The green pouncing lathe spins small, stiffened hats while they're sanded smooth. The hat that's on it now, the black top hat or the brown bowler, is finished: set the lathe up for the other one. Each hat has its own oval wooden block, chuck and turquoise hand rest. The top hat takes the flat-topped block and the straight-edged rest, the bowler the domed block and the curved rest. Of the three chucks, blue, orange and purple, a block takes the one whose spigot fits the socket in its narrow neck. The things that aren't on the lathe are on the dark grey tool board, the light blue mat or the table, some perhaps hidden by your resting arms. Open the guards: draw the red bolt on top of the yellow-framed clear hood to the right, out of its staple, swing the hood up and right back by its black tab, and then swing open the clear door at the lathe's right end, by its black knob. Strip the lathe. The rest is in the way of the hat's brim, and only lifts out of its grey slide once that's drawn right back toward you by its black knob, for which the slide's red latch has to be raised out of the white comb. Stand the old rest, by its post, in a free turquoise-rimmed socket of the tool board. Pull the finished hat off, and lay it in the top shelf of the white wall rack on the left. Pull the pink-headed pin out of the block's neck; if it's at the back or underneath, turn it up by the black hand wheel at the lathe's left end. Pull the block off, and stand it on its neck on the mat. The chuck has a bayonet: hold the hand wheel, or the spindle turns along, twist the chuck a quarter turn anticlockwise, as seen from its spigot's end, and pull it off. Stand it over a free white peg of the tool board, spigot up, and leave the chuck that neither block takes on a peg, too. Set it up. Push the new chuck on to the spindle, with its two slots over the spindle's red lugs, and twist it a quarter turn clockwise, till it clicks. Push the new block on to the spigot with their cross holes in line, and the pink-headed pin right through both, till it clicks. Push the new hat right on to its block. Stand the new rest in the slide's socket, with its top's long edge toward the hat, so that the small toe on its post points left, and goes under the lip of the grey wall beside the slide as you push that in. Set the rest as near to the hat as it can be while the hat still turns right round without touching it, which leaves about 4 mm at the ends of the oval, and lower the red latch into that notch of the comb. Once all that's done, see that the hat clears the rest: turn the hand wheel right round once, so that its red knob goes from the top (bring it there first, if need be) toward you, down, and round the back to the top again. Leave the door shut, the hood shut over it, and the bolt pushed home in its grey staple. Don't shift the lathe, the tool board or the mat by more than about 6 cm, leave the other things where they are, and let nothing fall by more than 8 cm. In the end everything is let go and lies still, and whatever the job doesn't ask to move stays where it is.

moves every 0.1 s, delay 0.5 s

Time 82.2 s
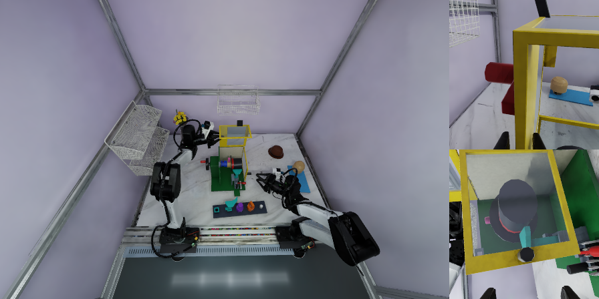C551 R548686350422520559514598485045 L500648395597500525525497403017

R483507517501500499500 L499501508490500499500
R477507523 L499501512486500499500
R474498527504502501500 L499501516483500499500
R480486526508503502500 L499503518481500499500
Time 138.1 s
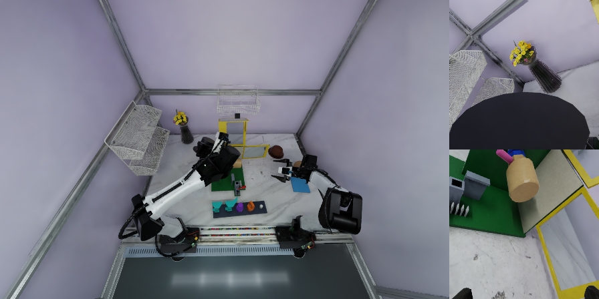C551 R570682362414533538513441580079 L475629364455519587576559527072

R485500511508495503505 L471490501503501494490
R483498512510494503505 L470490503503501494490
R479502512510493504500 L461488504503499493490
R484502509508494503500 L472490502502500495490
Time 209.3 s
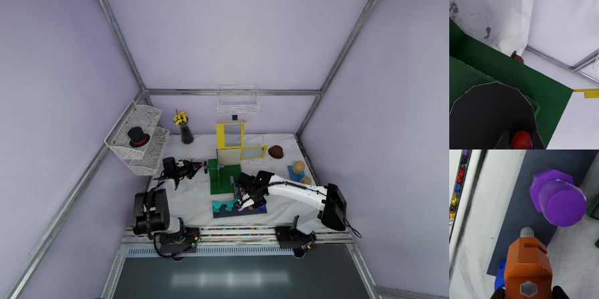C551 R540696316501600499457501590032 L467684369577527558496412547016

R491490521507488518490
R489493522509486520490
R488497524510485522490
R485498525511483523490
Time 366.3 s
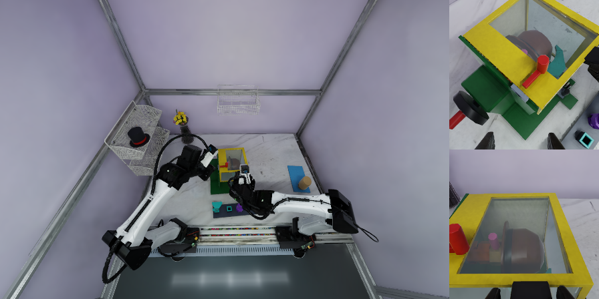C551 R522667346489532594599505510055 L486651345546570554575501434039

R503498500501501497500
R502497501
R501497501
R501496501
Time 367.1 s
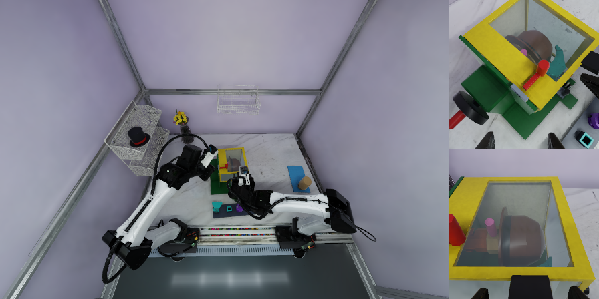C551 R523671346490536593600501510055 L486651345546570554575501434039

R498498500
R498498500
R498498500
hold
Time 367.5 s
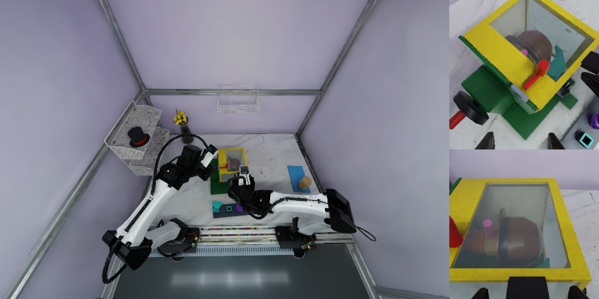C551 R523671346491535593600501509055 L486651345546570554575501434039

hold
hold
hold
R500497491 L512507506
R501494483 L524514511
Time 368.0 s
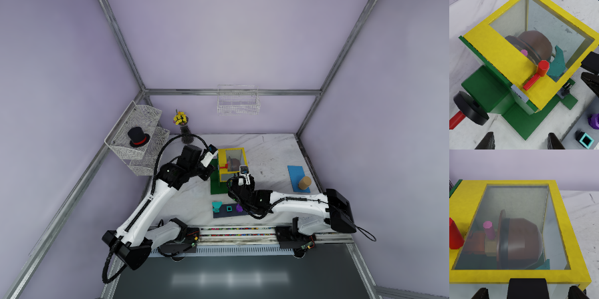C551 R523670346491535593600501509055 L486651345546570554575501434039

R503493479 L529518514
R510490477 L532519517
R517488479 L532515520502497499500
R519486481 L529511519503497498500
R530481486 L524513520502497498500
R539478491 L519515521502497498500
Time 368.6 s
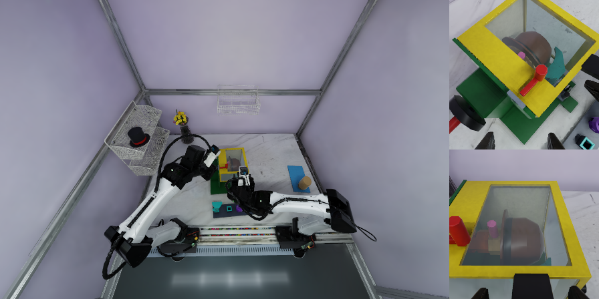C551 R521669342490535593599501511055 L492656347547572552574501433039

R536482495 L514510517502497498500
R537484496 L511507512
R536492497500501497500 L508502508
R536494497499501496500 L506501506
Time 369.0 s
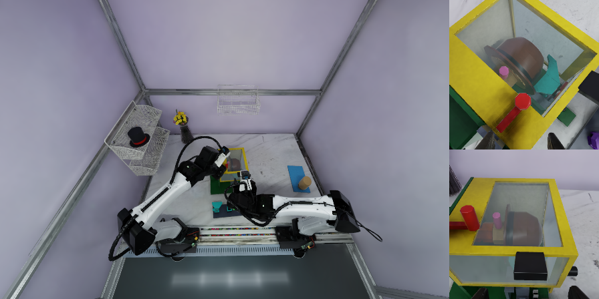C551 R524666337490535593599500511055 L501662352546572552575501433039

R532496497499501496500 L504503505
R522501498499500495500 L503503503
R514506499499500494500 L502503502
R509508499499500495500 L502502501
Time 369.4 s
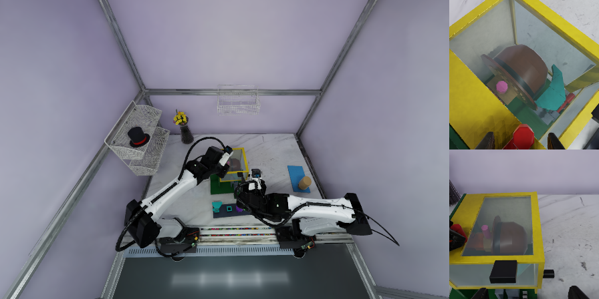C551 R533657335489534594599505510055 L504666356546571554576500435039

R508509499499500495500 L501502501
R508508499499500496500 L501503500
R507508499499500496500 L501502500
R506506500 L501502500500500501469
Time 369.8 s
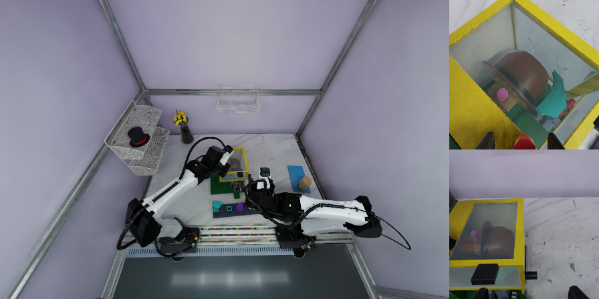C551 R539654335489533594599505510055 L505666357546570554576500435039

R504503500 L501502500500500501469
R503502500 L501501500500500500484
L500500501500500500495
L500500501500500500495
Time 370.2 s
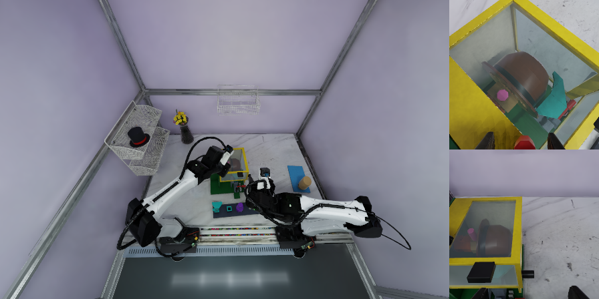C551 R540655335490534594600503510055 L505666357546570555576500435039

L500500501500500500495
hold
hold
hold
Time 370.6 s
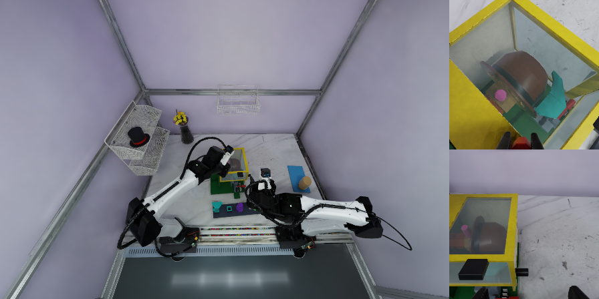C551 R541656335491534593600501509055 L506667357546570554576500435014

hold
L494500500
L489500500
L487500498
L487500498
L487500498
L487500498
L485500498
L484500497
L484500497
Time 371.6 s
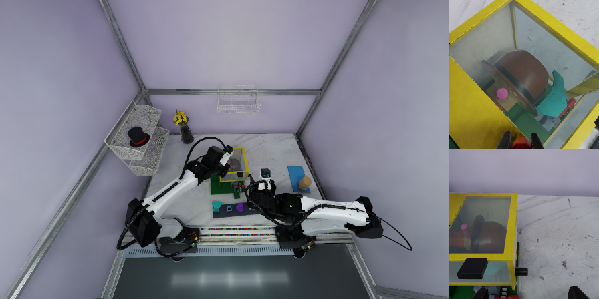C551 R541656335491535593600501509055 L504667357546570554576500435014

L487500498
L490500498
L490500498
L490500498
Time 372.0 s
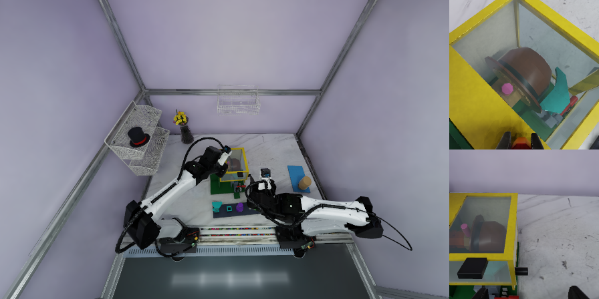C551 R541656335491535593600501509055 L502667357547570554576500435014

L490500498
L491500498
L491500498
L491500498
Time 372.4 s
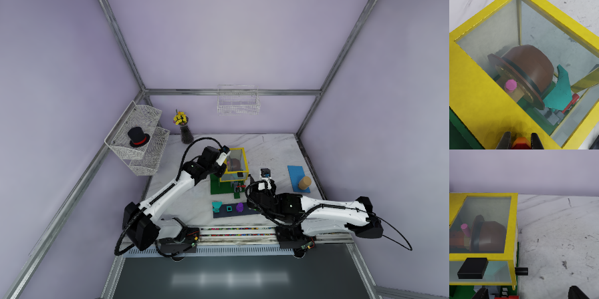C551 R541656335491535593600501509055 L501667357547570554576500434014

L490500498
L491500498
L491500498
L491500498500499502525
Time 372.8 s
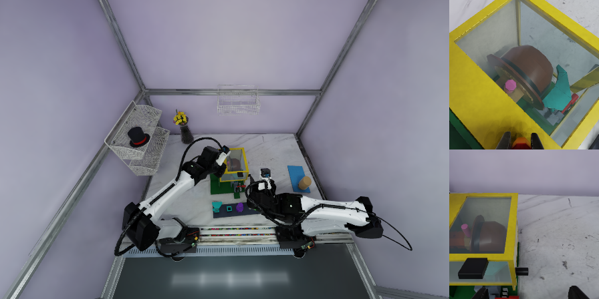C551 R541656335491535593600501509055 L501667357548570554575499434014

L491500498500499502525
L493500497500499502516
L498500495
L502500496
L503500497
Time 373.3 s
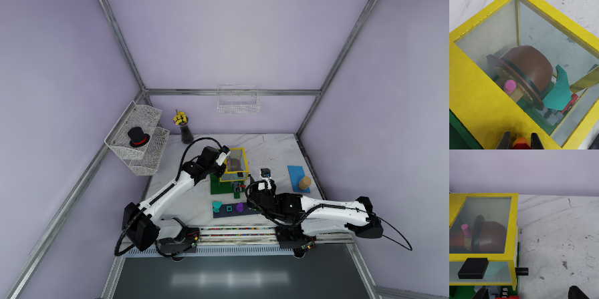C551 R541656335491535593600501509055 L501667357548570554575499434022

L503500498
L502500498
L491485486
L481469474
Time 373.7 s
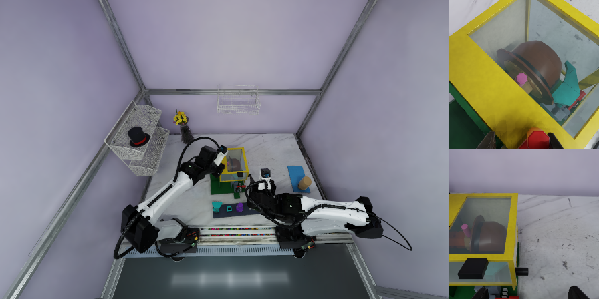C551 R541656335491535593600501509055 L498666357545570555577501436037

L472454463
L470444461
L480461474
L489484486
L497503495496501501500
L500504500496501501500
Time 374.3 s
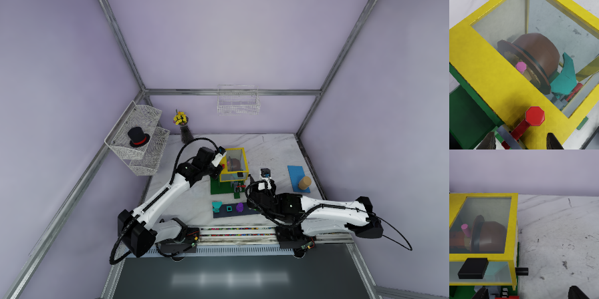C551 R541656335491535593600501509055 L493661350545571554576501435037

L502500503
L503498504
L503495504
L503493503
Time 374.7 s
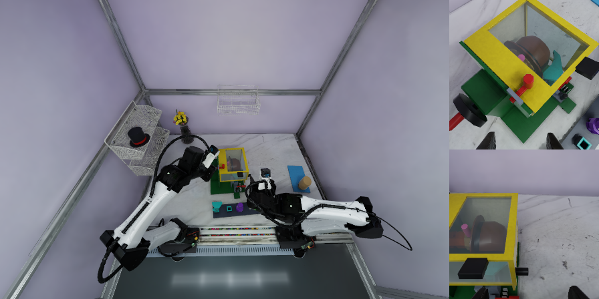C551 R541656335491535593600501509055 L488651343545570556576502435037

L502493502
L501496502
L501498502
hold
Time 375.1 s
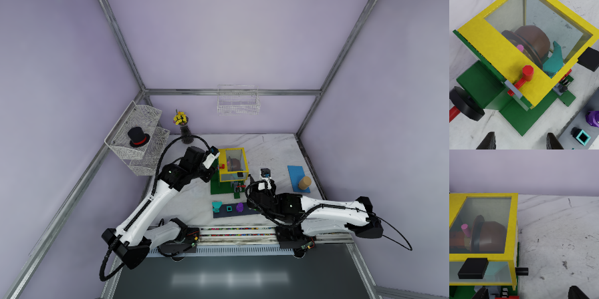C551 R541656335491535593600501509055 L488652343544572553576501435037

hold
hold
hold
hold
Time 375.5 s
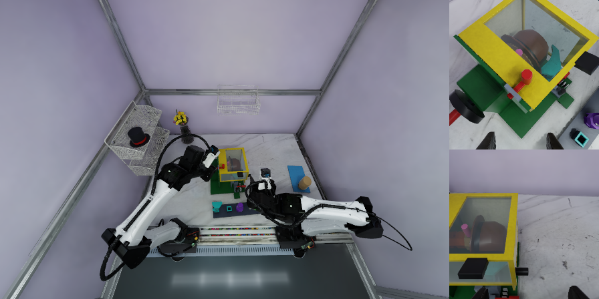C551 R541656335491535593600501509055 L488651344546571554576501435037

hold
hold
hold
hold
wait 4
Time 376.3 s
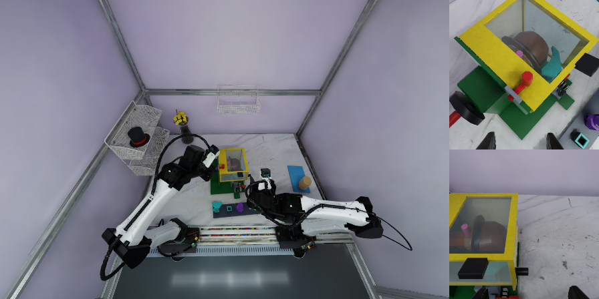C551 R541656335491535593600501509055 L488651344546571554576501435037

hold
hold
hold
hold
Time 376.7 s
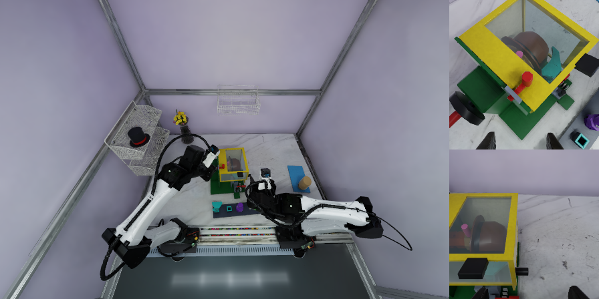C551 R541656335491535593600501509055 L488651344546571554576501435037

done
